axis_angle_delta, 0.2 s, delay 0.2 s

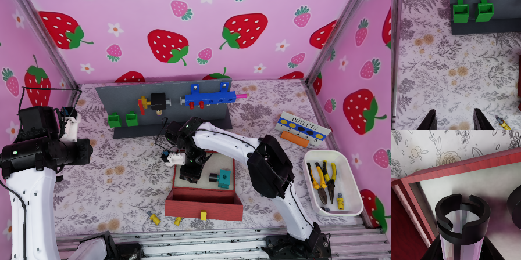R 248 25 50, -18 2 -98, 92 -34 -18, 41. L 251 344 261, 49 0 -87, -1 -100 0, 39. Camera -90 42 874, 55 -4 -84, -5 -100 1

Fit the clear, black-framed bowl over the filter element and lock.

right position: 0.0 0.0 3.4; rotation: 0.24 -0.72 -0.65 0.3; gripper: 0.0
left position: 0.0 0.0 0.0; gripper: 4.0
